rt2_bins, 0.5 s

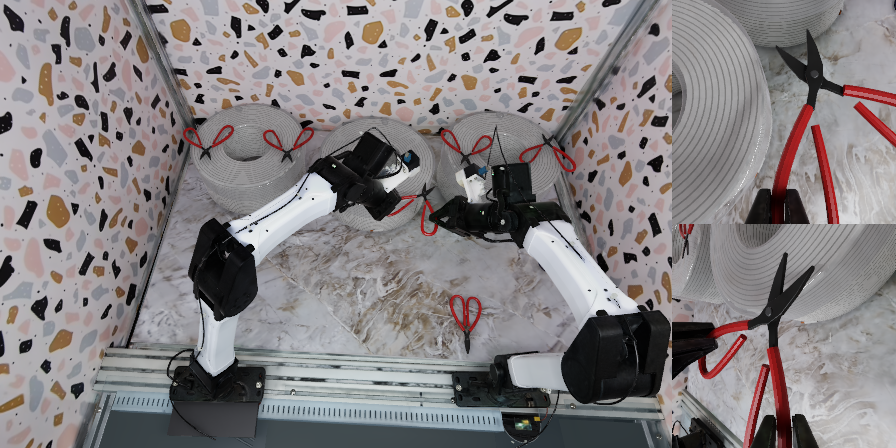R 323 -167 201, 40 62 -67, 9 -76 -65, 9. L 366 -68 206, 35 -54 -77, -84 -54 -1, 9. Camera -147 48 931, 52 1 -85, 2 -100 0

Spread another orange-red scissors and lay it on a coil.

0 129 127 128 128 128 127 255 129 128 129 127 128 127 255
